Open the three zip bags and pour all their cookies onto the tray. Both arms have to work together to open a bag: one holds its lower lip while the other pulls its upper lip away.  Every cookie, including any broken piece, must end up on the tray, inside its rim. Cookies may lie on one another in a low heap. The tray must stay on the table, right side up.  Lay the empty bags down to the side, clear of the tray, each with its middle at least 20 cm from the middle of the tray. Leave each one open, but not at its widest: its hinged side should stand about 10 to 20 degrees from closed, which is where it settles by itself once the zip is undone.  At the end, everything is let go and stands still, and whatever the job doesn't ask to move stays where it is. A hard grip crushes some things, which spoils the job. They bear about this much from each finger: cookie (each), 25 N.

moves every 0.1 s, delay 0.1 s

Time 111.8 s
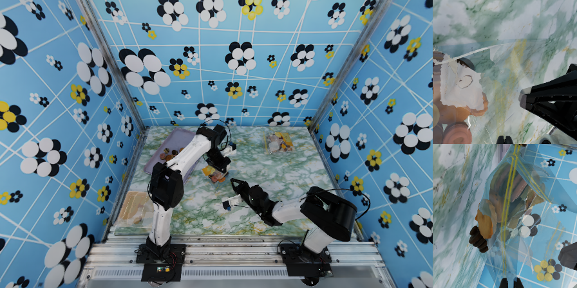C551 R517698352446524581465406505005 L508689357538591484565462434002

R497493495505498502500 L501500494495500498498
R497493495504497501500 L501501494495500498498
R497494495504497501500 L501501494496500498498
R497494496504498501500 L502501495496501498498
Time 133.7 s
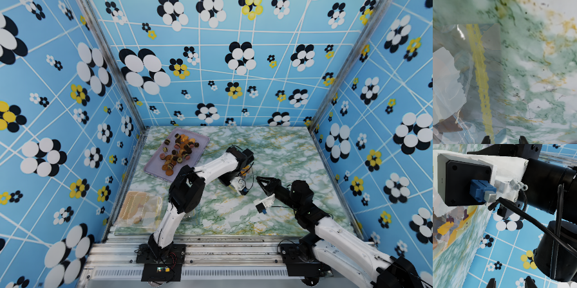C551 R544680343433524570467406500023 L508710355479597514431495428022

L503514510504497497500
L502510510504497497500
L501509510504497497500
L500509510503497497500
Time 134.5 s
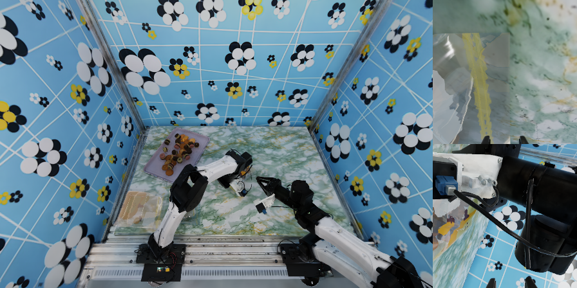C551 R544680343433524570467406501023 L508717357479597515432496427022

L501507508503498498500
L501507507502498498500
L500507507502498498500
L501507507502498498500
L501507507503498498500
L501507507503498498500
L501507507503498498500
L501507507502498498500
L501507507502498498500
L501507507502498498500
L501507508502498498500
L501507508502498498500
L501507507502498498500
L502503507502498498500
L503499506502498498500
L504494506502498498500
L506488505502498498500
L506488505502498498500
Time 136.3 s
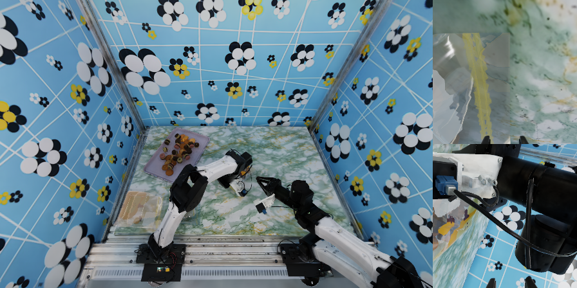C551 R544680343433524570467406501023 L508716357479597515432497427022

L505488504502498498500
L502493502
L502494502
L503494503502498499500
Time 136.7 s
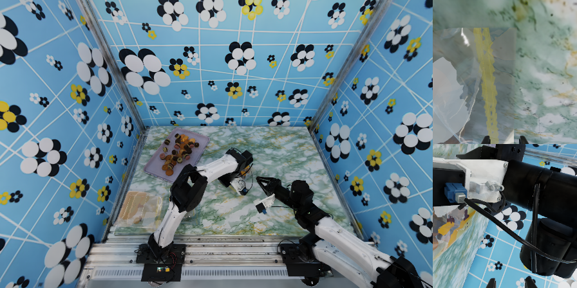C551 R544680343433524570467406501023 L508715357480597515432497427022

L503495503502498499500
L503495503502498498500
L503495504502498498500
L503496503502498499500
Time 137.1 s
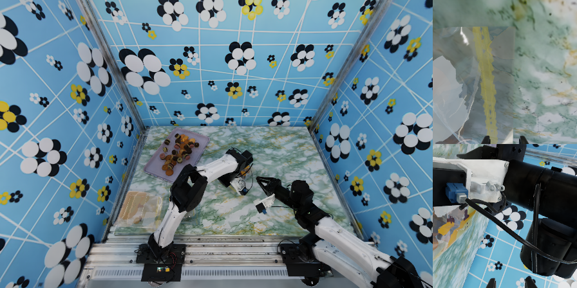C551 R544680343433524570467406501023 L508714357479597515433497426022

L503496503
L501498501
hold
hold
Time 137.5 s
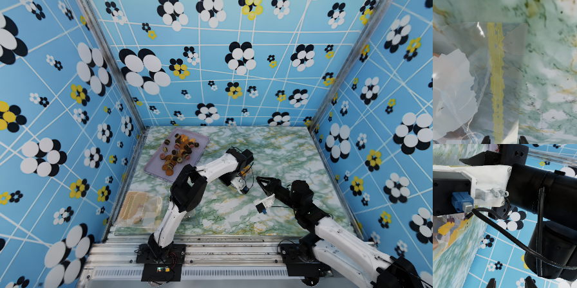C551 R544680343433524570467406501023 L509713358480597517434499425022

L499504500
L498506501
L498509501
L498512501
L498515501
L498515502
L498514503
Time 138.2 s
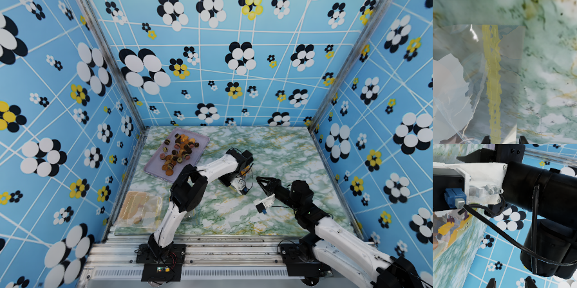C551 R544680343433524570467406501023 L509715358480597516434499425022

L499512504
L498510504
L498508503
L498506503
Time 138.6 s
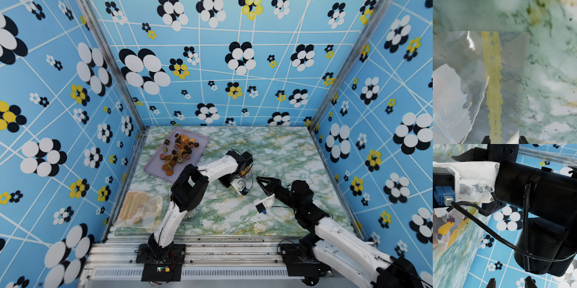C551 R544680343433524570467406501023 L509717358480597516434499425022

L498506502
L498506502
L498506502
L498506502
L498506502
L498505502
L498505502
L497505502
L498505502
L498505502
L498505502500500500477
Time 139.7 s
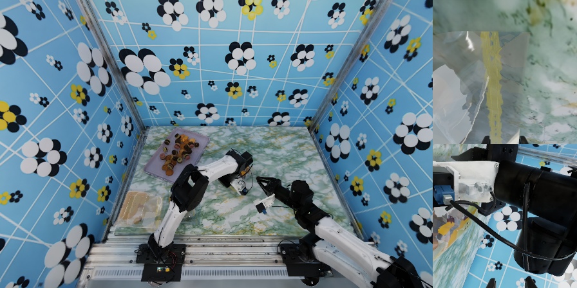C551 R544680343433524570467406501023 L509717358480597517434499425022

L498505502500500500477
L496505500499500500493
L497504499
L497504499
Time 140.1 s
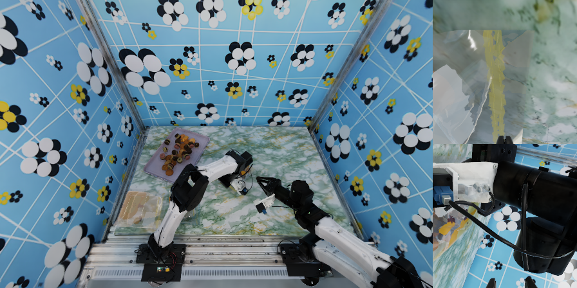C551 R544680343433524570467406501023 L509718359480596518433500425002

L497504499
L497504499
L497504499
L497504499
L497504499
L497500499
L497497499
L497491499498496499498
L496485499497492498498
L496481498495486495498
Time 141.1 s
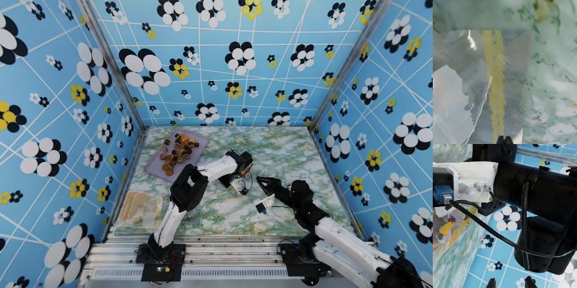C551 R544680343433524570467406501023 L508717359480597517434500425002

L498476497495481493498
L501474495495477491498
L504472494495475489498
L505471493495473488498
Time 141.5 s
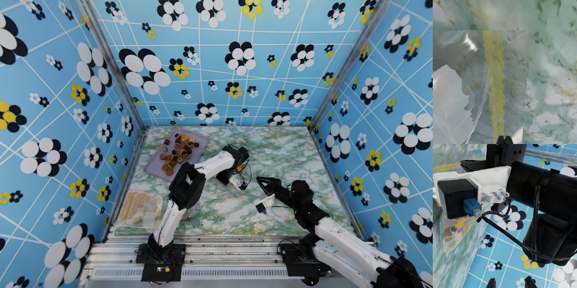C551 R544680343433524570467406501023 L506714359482598509447498415002

L505469491495472488498
L506466491495470487498
L507463490495468486498
L508460490495467485498
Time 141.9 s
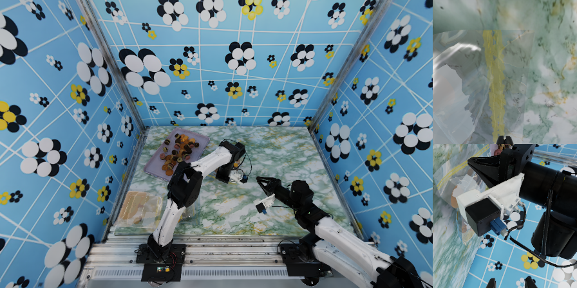C551 R544680343433524570467406501023 L505711358488599499472495404002

L508457491496467484498
L510453491497467484498
L511450491498467483498
R499501501 L512451491498467483498
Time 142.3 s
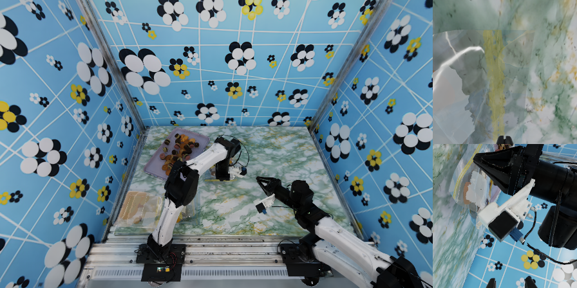C551 R544680343433524570467406501023 L505707356498599489502489401002

R497501501 L512454491497467483498
R486505505 L511460491496468484498
R475508508 L512465493496469485498
R460514511 L514468496498471485498
